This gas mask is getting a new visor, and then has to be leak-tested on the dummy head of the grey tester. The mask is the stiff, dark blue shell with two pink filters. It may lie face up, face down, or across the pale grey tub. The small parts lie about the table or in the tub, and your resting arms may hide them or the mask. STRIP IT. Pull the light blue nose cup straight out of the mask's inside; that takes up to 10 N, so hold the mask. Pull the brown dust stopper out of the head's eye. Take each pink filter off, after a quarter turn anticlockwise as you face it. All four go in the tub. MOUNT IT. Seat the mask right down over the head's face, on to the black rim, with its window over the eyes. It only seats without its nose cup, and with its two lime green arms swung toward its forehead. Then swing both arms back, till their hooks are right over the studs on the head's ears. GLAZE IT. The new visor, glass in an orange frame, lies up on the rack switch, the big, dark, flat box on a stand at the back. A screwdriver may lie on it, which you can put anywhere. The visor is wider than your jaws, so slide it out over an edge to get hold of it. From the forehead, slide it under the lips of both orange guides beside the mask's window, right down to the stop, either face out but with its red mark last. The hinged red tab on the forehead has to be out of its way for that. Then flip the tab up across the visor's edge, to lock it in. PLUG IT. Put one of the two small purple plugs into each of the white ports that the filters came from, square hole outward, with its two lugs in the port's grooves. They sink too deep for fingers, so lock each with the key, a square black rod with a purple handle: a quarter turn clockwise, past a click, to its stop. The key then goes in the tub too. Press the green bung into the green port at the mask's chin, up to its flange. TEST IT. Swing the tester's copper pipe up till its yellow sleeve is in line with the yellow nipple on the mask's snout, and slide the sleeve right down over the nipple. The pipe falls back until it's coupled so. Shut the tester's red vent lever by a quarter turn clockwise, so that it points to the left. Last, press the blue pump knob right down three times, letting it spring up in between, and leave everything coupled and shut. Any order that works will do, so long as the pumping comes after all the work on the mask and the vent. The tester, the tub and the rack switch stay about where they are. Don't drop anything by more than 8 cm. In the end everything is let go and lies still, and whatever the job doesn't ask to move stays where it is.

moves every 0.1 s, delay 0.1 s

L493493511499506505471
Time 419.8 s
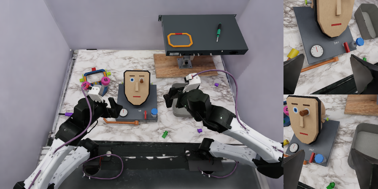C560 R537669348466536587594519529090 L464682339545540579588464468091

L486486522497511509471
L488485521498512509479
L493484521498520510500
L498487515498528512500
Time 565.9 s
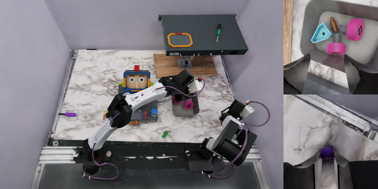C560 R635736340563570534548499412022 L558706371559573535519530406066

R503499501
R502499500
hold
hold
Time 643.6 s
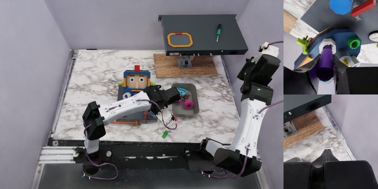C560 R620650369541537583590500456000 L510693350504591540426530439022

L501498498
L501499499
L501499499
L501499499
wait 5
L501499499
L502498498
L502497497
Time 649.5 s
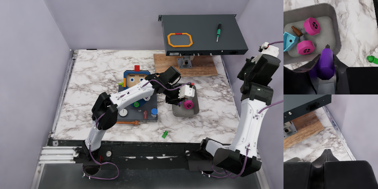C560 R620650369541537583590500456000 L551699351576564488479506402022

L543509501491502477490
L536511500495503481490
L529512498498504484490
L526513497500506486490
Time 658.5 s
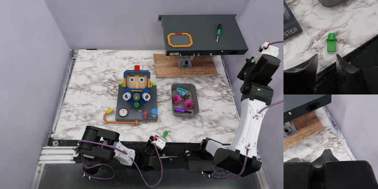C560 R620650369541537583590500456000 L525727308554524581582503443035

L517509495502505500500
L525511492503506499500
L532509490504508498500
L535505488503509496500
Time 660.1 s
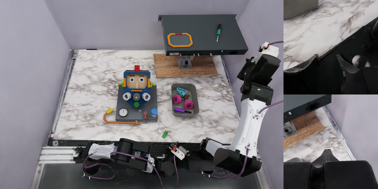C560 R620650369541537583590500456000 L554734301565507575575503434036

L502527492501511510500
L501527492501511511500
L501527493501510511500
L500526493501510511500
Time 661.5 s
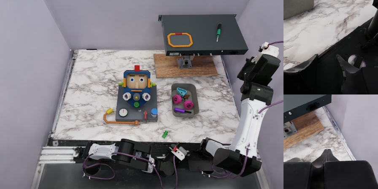C560 R620650369541537583590500456000 L555735301568506573573501432036

L498525495502508512500
L498524495502508512500
L500500500500500500500
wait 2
L500502500
L499493500
L497483501
L488476502499499503500
L479469503498497504500
L468466503496495503500
L463463502493492500500
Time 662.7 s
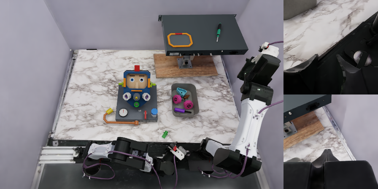C560 R620650369541537583590500456000 L551734301567511573573508432036

L460463503492490498500
L460466505492489497500
L470473506494490495500
L473483508495491495500
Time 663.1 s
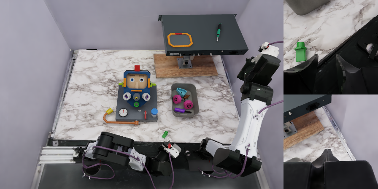C560 R620650369541537583590500456000 L540728302562520576575510435036

L477489509496492495500
L478489510496492495500
L486482508497493492500
L492479508497493489500
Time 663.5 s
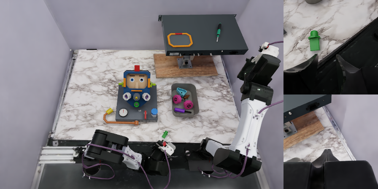C560 R620650369541537583590500456000 L532731303558526577577513438036

L493480509498494489500
L493481509498494489500
L494480510498494489500
L497478510498494488500
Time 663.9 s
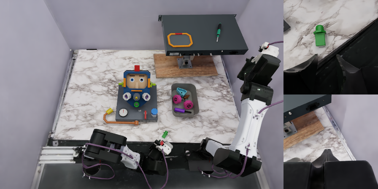C560 R620650369541537583590500456000 L529733304556528578578514439036

L497478510498494488500
L497478510498494489500
L500477508499495489500
L502476508499495488500
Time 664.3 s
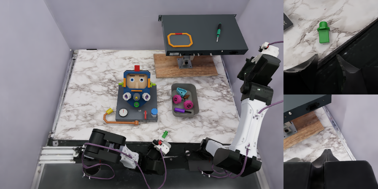C560 R620650369541537583590500456000 L527734305556529578578514439036

L503476507499495488500
L504476507499495488500
L505475507499495488500
L505475507499495488500
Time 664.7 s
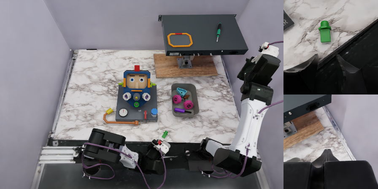C560 R620650369541537583590500456000 L526734305555529578578513440036

L505477506499496488500
L504482504500496491500
L502491502500498494500
L500498501
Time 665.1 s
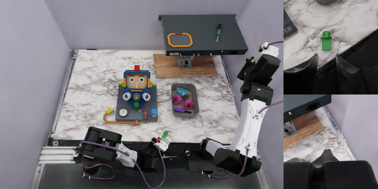C560 R620650369541537583590500456000 L528728306555524580581505442036

hold
hold
L500502499
L500502499
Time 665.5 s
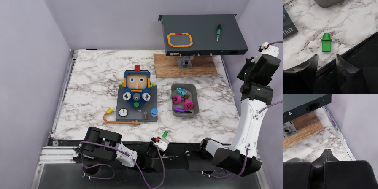C560 R620650369541537583590500456000 L528727307555523580582503443036

L500502500
L500502500
L500502500
L500502500
L500502500
L501504502
L503506504
L504509507
L505511507
L506513506
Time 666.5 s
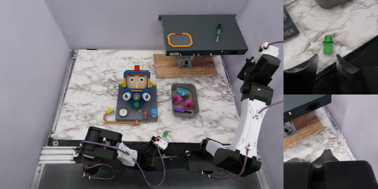C560 R620650369541537583590500456000 L528727309554523581583503444036

L507512504
L508511503499503501500
L509510503499503501500
L510511504499503501500
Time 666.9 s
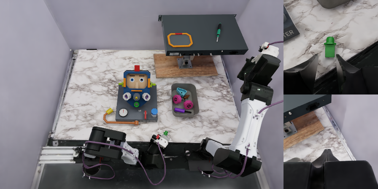C560 R620650369541537583590500456000 L529730311553523582584504445036

L512511504499504500500
L513510504499504500500
L513509503499504499500
L513507502499503499500
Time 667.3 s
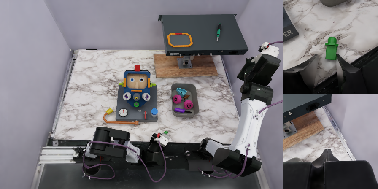C560 R620650369541537583590500456000 L529733314552523582584505446036

L513506502499503499500
L513506502499503499500
L512506501499503500500
L511506499499503500500
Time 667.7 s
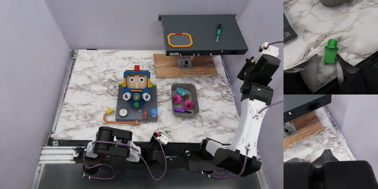C560 R620650369541537583590500456000 L530734316552523582584504446036

L509506497499504501500
L508506496499504502500
L507506496499504502500
L507506496499504502500
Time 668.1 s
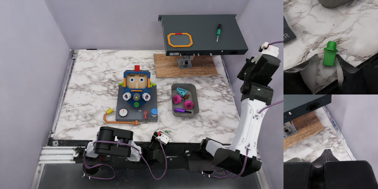C560 R620650369541537583590500456000 L531734316552522582584503446036

L506506497499503502500
L504506497499503502500
L501505498499502502500
L499505498
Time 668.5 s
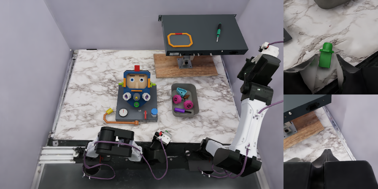C560 R620650369541537583590500456000 L533734316553522582583503445036

L498505499
L498505499
L498505499
L498505499
L498505499
L498505499
L498504499
L499504499
L499504499
L498504499500501502472
L499504499500501502472
L496504500501500503480
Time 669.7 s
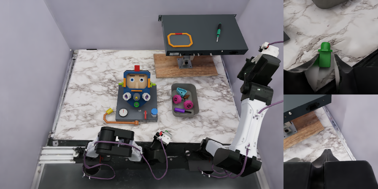C560 R620650369541537583590500456000 L534734315555523580582501443024

L493504503502498503489
L493504503502498503489
L493504503502498503489
L494504503502498503490
L494504503502498503490
L494504503501498503490
L494504502501499503490
L494504502501499503490
L495503502501499502490
L495503502501499502490
L495503502
L495503502
L495503501
L495503501
L495503501
L495503502
L496502502
L497501501
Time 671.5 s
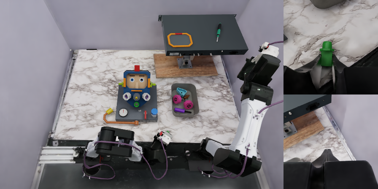C560 R620650369541537583590500456000 L534734315556523580582501443020

L497501501
L497501501
L497501501
L497501501
L498501501
L498501501
L497501501
L498501501
L498501501
R491499513501493500500 L496492500
R481498525501486500500 L495483497
R481498526501485500500 L495481497
R476495533502481499500 L495473497
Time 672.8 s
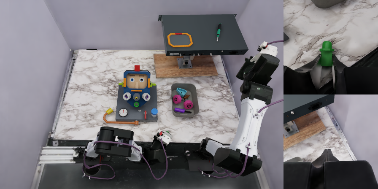C560 R618651371537538585592500460000 L533734315555524580582503443020

R474490536504479499500 L499465495
R476484531506482498500 L502464494500499495490
R474482534507480498500 L495462495495496488490
R472484535507479498500 L489459497489492480490
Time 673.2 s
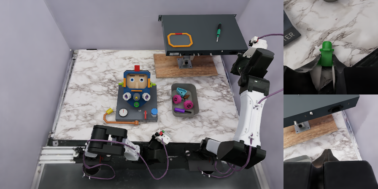C560 R612653380522539589597502476000 L527734316551530581581515443020

R476484531506481498500 L491459497488491476490
R473485534506479498500 L492456498485489471490
R472485535506478498500 L494456500484488469490
R475485530506480497500 L498460500485489470490
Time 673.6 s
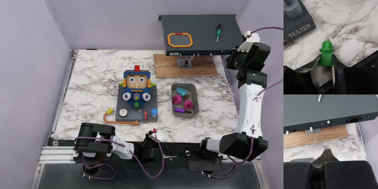C560 R605652389506538592600504492000 L518731316546536581585509448020

R472486532506479498500 L498459502484489469490
R470487533506477498500 L498460502482488468490
R474485529506480498500 L500464503484490471490
R471487532506479498500 L500462504484489469490
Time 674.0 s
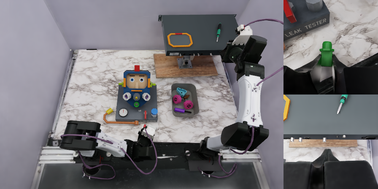C560 R599651399489536593599504510000 L510727317543540581589495456020

R470488532506478498500 L500463504483488469490
R473487527506480498500 L503465503485490471490
R471488529506478499500 L503462505484489470490
R470490530505477499500 L503462506483489470490
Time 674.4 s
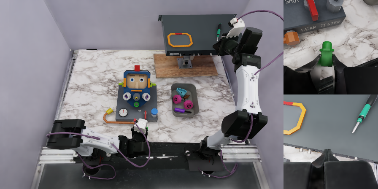C560 R592650409473533590596504527000 L504724319539546580592480467020

R473489525505480499500 L505465505485490472490
R469493527504478499500 L505464506485489471490
R467498525502477499500 L505465506484489471490
R472496521502480499500 L507466506487491473490
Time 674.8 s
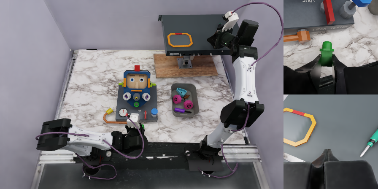C560 R585647419458529586590502543000 L499722321536553577592467480020

R480501511500485500500 L506463509486489471490
R487506498497491500500 L506462510485489470490
R492502493498494500500 L505461513482487468490
R494499495499496500500 L504458516481486467490
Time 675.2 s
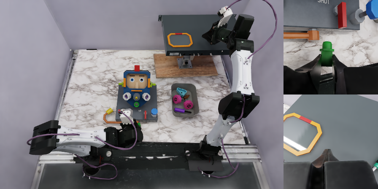C560 R581647424448528581584501554000 L493720324533560573590456496020

R495499496500496500500 L508457515482487467490
R495499496500496500500 L511456515482488467490
R496499497500497500500 L516452517483489466490
R497500498 L519446520485488465490
